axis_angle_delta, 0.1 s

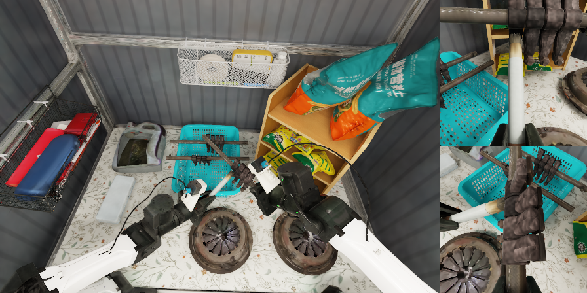R 281 -81 264, 55 51 -66, 68 -73 1, 16. L 278 56 204, 66 -72 -22, -73 -68 2, 15. Camera -47 17 871, 62 2 -78, 6 -100 2

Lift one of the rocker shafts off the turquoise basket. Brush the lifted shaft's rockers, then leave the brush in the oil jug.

right position: 0.0 0.0 0.1; rotation: 0.00 -0.92 0.39 0.2; gripper: 0.0
left position: -0.4 0.4 0.9; rotation: -0.57 -0.82 0.01 1.7; gripper: 0.0
